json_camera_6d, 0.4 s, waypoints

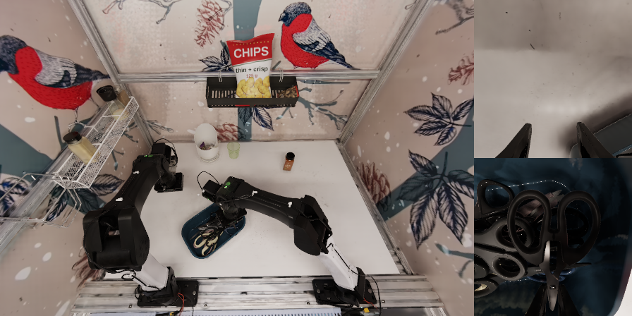R -19 259 743, 2 65 76, 87 -38 31, 9. L -260 129 774, 1 46 89, 100 -8 3, 43. Camera 796, -1 -64 -77
{"right": {"position": [-0.019, 0.259, 0.743], "rotation": [-0.487, -0.656, 0.577, 0.873, -0.379, 0.306], "gripper": 0.009}, "left": {"position": [-0.260, 0.129, 0.774], "rotation": [-0.086, -0.883, 0.461, 0.996, -0.079, 0.035], "gripper": 0.043}}

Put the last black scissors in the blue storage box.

{"right": {"position": [-0.024, 0.262, 0.746], "rotation": [-0.504, -0.651, 0.568, 0.864, -0.391, 0.318], "gripper": 0.000}, "left": {"position": [-0.260, 0.129, 0.774], "rotation": [-0.086, -0.883, 0.462, 0.996, -0.078, 0.035], "gripper": 0.044}}
